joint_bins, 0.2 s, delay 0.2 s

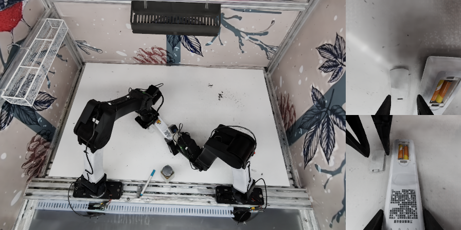R joints 54 113 26 57 13 6, 264 2 12, 66 56 -50, 64 -77 0, 49. L joints -29 114 78 -51 4 -75, 316 110 34, 0 -7 -100, 71 -70 5, 34. Camera -134 -8 945, 49 0 -87, 4 -100 2

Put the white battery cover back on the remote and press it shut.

128 128 128 129 128 128 71 129 134 129 127 129 129 101
